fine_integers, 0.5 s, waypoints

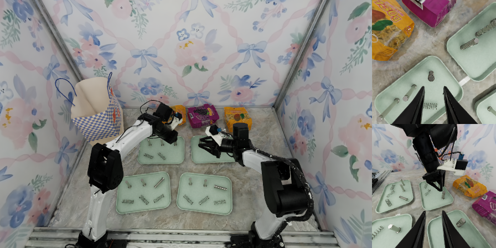R 382 -118 164, 33 91 -24, 94 -34 0, 30. L 469 22 94, 31 -31 -90, -64 -77 4, 35. Camera -103 -56 878, 64 1 -76, -3 -100 -3
38203,-11810,16367,-16727,-11674,-13013,3015,46852,2199,9444,27204,-9757,6003,3510

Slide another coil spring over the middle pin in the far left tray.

37203,-11595,15634,-16542,-11666,-12585,3096,44383,4573,11868,29759,-3096,6924,3612
